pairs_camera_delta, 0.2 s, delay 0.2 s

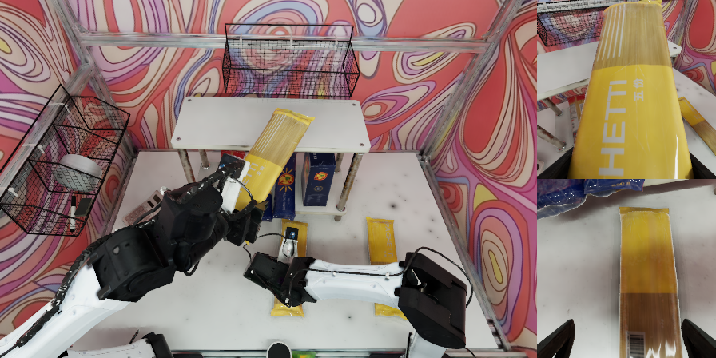R 41 234 854, 0 -2 100, 98 18 1, 93. L -45 35 591, 44 -38 82, 87 40 -28, 80. Camera 891, 1 -63 -78

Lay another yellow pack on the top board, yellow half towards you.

R: position x=+22 y=+6 z=+5 rotation rx=+1.5 ry=+6.0 rz=-2.4 grip=+1 | L: position x=-13 y=-48 z=+21 rotation rx=+3.6 ry=-12.8 rz=-20.5 grip=-20
